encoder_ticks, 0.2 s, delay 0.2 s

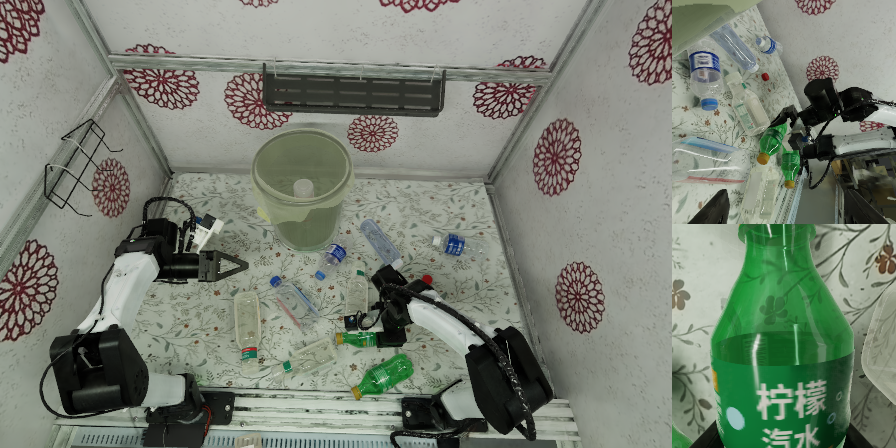R joints 30 85 45 -48 -14 -65, 183 -153 32, -6 22 -97, 99 10 -4, 57. L joints 9 84 63 -65 75 24, 270 186 232, 17 -95 -26, -44 -31 84, 70. Camera -92 -26 956, 56 0 -83, 2 -100 2
2394,3019,2560,1504,1893,1313,57,2151,3003,2762,1309,2896,2324,70

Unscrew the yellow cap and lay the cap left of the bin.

2390,3002,2587,1459,1893,1309,36,2151,3003,2762,1309,2896,2324,70
